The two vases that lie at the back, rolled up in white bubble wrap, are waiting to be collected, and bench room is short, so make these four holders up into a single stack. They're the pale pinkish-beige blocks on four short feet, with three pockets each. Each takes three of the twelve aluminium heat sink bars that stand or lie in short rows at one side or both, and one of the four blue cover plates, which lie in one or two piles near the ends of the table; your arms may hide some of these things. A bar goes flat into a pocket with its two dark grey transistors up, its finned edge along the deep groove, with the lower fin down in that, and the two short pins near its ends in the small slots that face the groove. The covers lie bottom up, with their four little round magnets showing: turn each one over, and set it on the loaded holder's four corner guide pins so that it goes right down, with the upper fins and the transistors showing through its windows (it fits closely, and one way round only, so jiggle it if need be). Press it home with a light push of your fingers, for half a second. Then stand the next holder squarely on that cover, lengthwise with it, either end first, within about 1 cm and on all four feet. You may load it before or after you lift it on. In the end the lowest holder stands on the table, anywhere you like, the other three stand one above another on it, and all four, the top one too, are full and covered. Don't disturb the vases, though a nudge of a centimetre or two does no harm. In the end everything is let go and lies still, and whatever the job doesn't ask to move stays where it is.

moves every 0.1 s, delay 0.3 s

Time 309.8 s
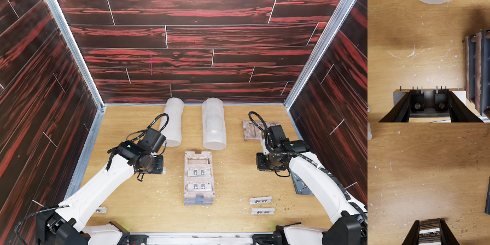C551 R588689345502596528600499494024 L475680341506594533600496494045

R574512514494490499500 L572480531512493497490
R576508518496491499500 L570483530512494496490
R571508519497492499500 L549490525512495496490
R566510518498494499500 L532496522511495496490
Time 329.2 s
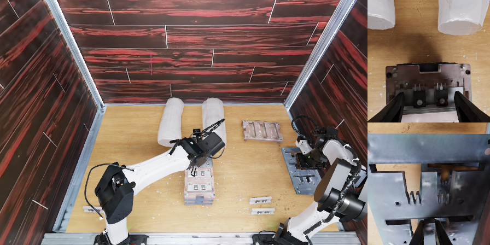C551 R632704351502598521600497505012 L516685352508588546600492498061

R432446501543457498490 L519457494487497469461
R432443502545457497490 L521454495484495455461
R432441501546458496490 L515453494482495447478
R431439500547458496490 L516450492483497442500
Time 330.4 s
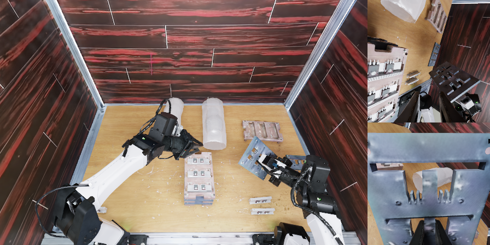C551 R571667341440534573552447567012 L517662351584550522544415529023

R437439478556464498490 L522471487503520479500
R440445478554465499490 L527484487503514488500
R448452481545471501490 L526488484503510493500
R457453485539476503490 L523490484504509495500
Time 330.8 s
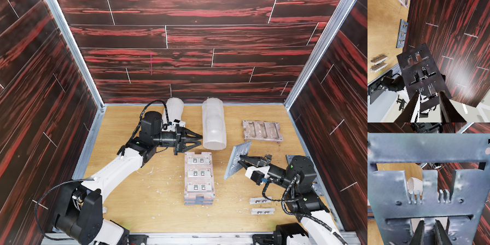C551 R549657337414510550526423558012 L519652352599514506512405530023

R475454490532485504490 L514492491503506497500
R490455491529492505490 L508494497503504498500
R499462493524497505490 L505494499503503498500
R500468494520498504490 L504493499503503498500
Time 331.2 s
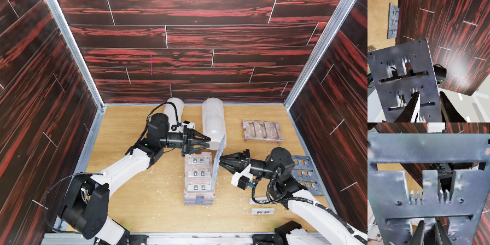C551 R531655334403504523508412547012 L526650348600508497509405529023

R500470494518498504490 L504493499503503498500
R500471494518498504490 L504493499503503498500
R501474495515499504490 L504492499503503498500
R501482496511500503490 L503492498503503498500
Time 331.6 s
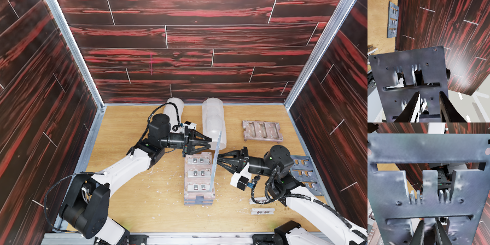C551 R530651333402501519507408540012 L526650347600508496509405529023

R501490498506500501490 L502492497503503498500
R500497500 L501496497
L500499498
R500504502
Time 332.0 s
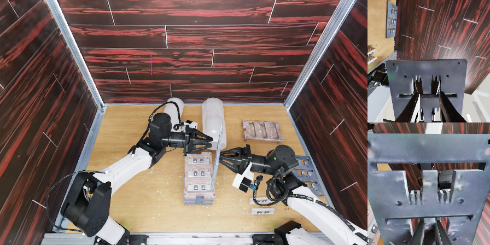C551 R530644332402495517510404527012 L527649348600507495508404528023

R500504502
R500504502
R500504502
R500504502
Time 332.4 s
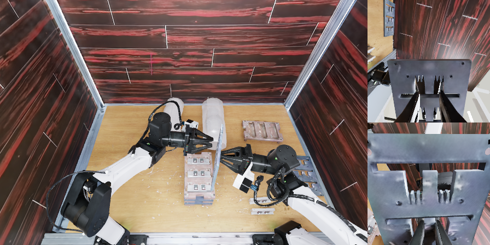C551 R530643331401494516510403524012 L528648347600506493508404526023

R500504502
R500503501
R500503501
R500502501
hold
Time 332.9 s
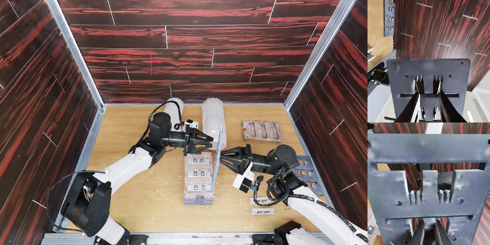C551 R530644331401494516510404525012 L528648347600506493508404526023

hold
L502501498
L504502496
L506503495
L505503496
L506503498
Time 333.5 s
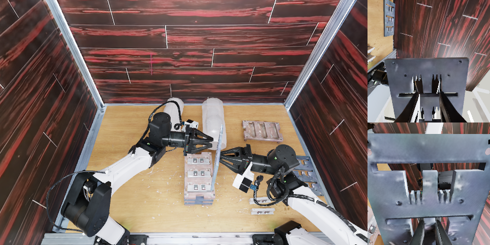C551 R530644332402495517509404526012 L528648347600506493508404526023

L506503499
L507503499
L505504500
L502503502
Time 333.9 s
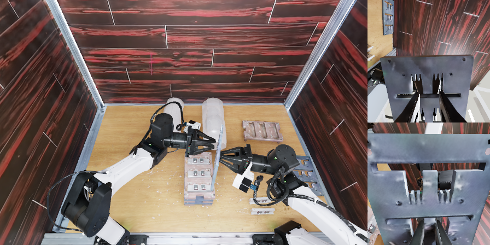C551 R530644332402495517509404526012 L530648345599506492508404525023

L501502502
L500502502
L500502502
L500502502
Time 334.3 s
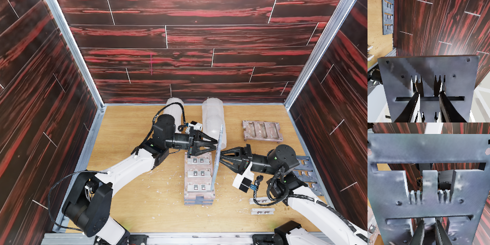C551 R530644332402495517509404526012 L531649345599506492508404525023

L500502502
L500502501
L500503500
L500503500
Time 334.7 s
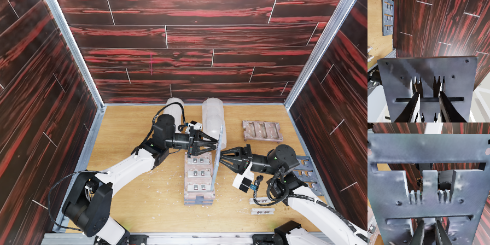C551 R530644332402495517509404526012 L531649345600506493508403525023

L500503499
L500503499
L500502499
hold
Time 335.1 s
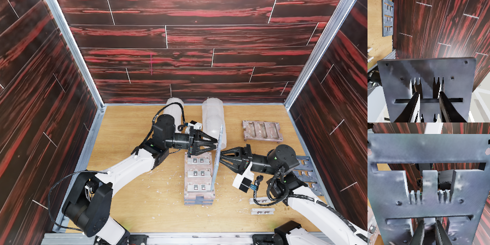C551 R530644332402495517509404526012 L531649345600506494508404526023

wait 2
L503500499
L506500499
L506500499
L506499500
L505497501
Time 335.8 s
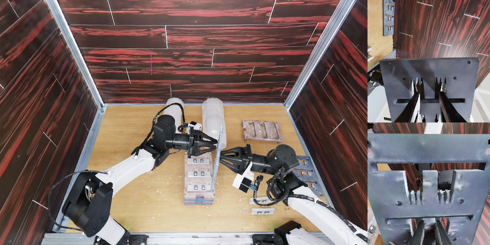C551 R530644332402495517509404526012 L531649345600506493508404526023

L504495501
L502495502
L501494502
L501494502
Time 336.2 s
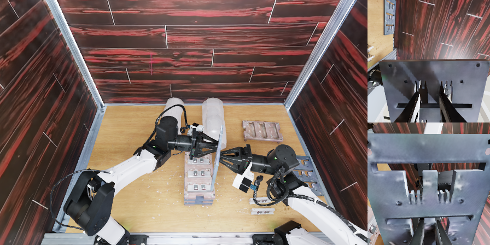C551 R530644332402495517509404526012 L533651344599507493509404527023

L501494502
L501494502
L500494502
L500495501
L500496501
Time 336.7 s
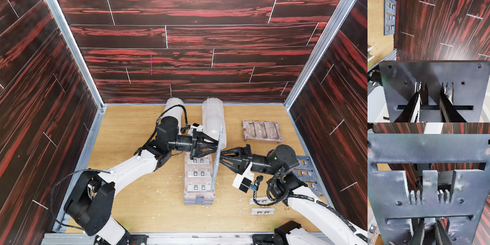C551 R530644332402495517509404526012 L534651344600507493509404527023

L500498500
hold
hold
hold
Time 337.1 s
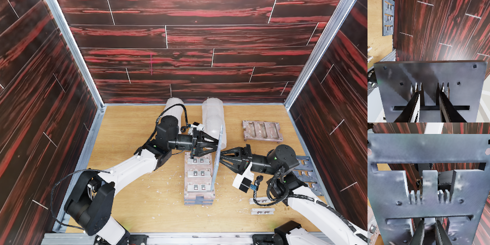C551 R530644332402495517509404526012 L534649345600507494508404526023

L500500500500500500477
L500500500500500500477
L500500500500499500489
L500500500500500500489
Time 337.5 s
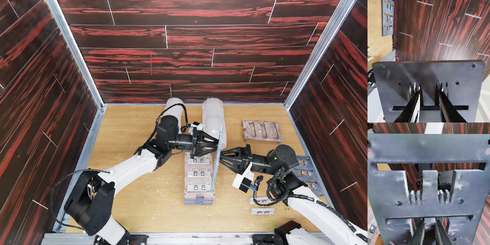C551 R530644332402495517509404526012 L534649345600507494508404526017

L499500500500500500489
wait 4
R500501500500500500514
R500501500500500500512
R500501500500500500510
R500502500
R500503500
